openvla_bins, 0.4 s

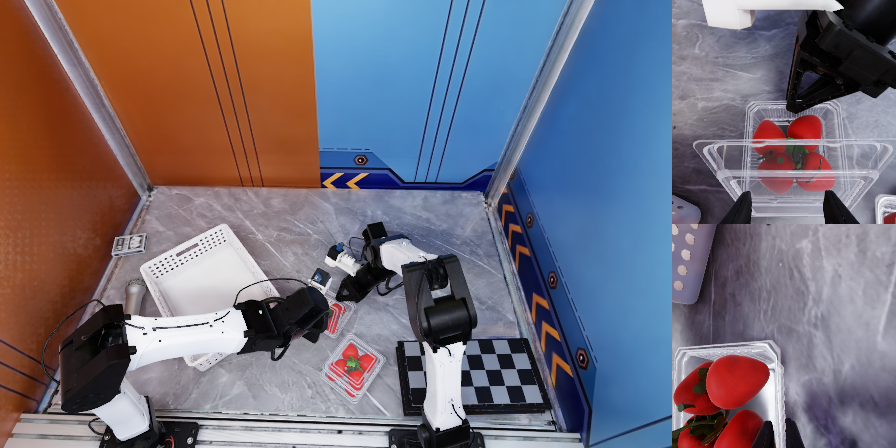R 14 192 990, -62 56 55, 48 -28 83, 8. L -46 205 884, 33 1 94, 86 41 -31, 43. Camera 920, -1 -64 -77

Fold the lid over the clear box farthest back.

128 128 128 128 128 128 18 133 126 137 128 128 128 115
